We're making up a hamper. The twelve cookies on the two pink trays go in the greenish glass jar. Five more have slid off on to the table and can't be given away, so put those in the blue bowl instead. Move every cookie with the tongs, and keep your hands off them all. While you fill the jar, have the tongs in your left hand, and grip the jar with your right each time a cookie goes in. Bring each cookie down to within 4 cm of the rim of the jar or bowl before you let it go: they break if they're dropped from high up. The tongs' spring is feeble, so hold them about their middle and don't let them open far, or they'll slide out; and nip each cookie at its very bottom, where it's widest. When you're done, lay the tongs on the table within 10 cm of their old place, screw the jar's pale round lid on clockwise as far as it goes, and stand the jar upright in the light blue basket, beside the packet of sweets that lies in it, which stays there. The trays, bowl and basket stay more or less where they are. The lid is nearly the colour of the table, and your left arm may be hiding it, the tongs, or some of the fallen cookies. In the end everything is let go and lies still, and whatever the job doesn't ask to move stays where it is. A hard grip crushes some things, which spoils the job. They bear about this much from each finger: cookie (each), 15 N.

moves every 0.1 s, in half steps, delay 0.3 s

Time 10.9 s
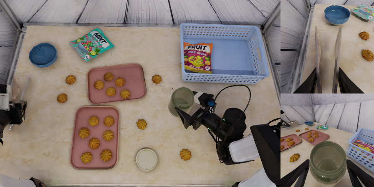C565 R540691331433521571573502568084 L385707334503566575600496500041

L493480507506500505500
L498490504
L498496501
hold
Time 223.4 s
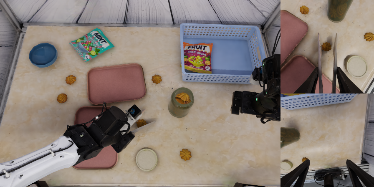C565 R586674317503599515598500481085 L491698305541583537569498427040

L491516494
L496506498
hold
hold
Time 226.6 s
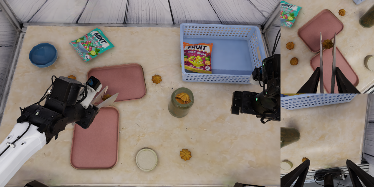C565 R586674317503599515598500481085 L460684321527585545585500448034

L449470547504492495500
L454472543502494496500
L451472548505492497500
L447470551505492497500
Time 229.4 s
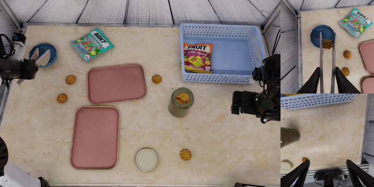C565 R586674317503599515598500481085 L401685361504584554600500493034

L492496520506498498500
L495494518506498498500
L497490517506498498500
L497490517506498498500
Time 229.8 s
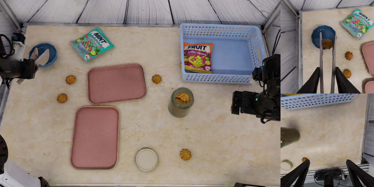C565 R586674317503599515598500481085 L399686362503584555600500494034

L497492514
L497492514
L497492514
L498492511
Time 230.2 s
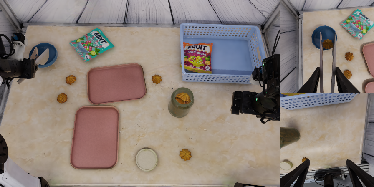C565 R586674317503599515598500481085 L399686363503583555600500495034

L498490508
L500490507
L501492504
L501496502
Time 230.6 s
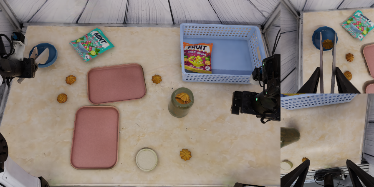C565 R586674317503599515598500481085 L399686364503583556600500495034

hold
hold
hold
hold
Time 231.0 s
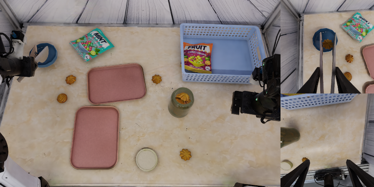C565 R586674317503599515598500481085 L399685364503582557600500495034

L499498498500500500514
L499498498500500500506
L500498500
L502500499500502500495
L502500499
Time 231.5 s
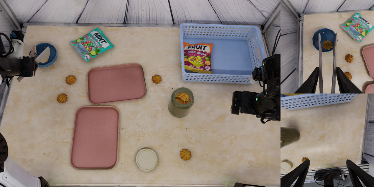C565 R586674317503599515598500481085 L399685364503582557600499495041

hold
hold
L499476498
L499454496
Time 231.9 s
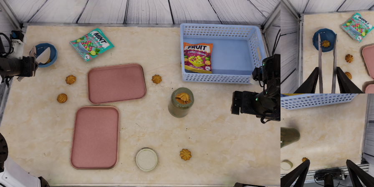C565 R586674317503599515598500481085 L399685364503582557600499495040

L486458469507500500500
L476474436512498499500
L473492414514498500500
L472506417519500499500
L475516432523504501500
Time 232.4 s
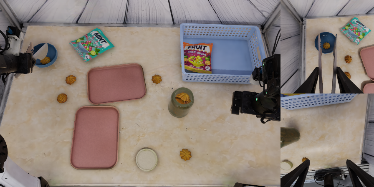C565 R586674317503599515598500481085 L397681364503581559600499496040

L477528438526506502500
L479536441527506504500
L480536446528506505500
L482534452529506507500
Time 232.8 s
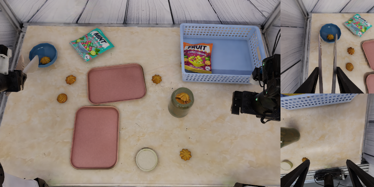C565 R586674317503599515598500481085 L391684349502577564600497500040

L483538461529506507500
L486544469526506506500
L491540477523508509500
L497540492517508508500
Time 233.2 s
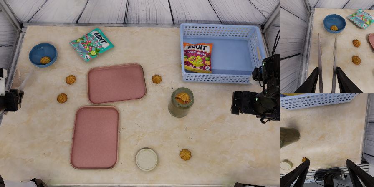C565 R586674317503599515598500481085 L387694338502572570600496501040

L503544501512508507500
L508536502507508503500
L509532499506506501500
L508528497506504501500
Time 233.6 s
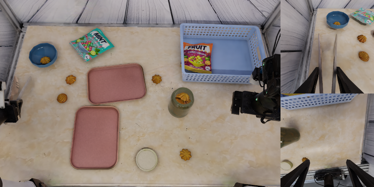C565 R586674317503599515598500481085 L384701334501566576600498501040

L511526495
L513530491
L512528492
L513532491
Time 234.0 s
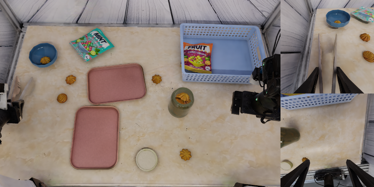C565 R586674317503599515598500481085 L384704335501563577600500499040

L514536488
L515538487
L515536487
L514530485495502496500
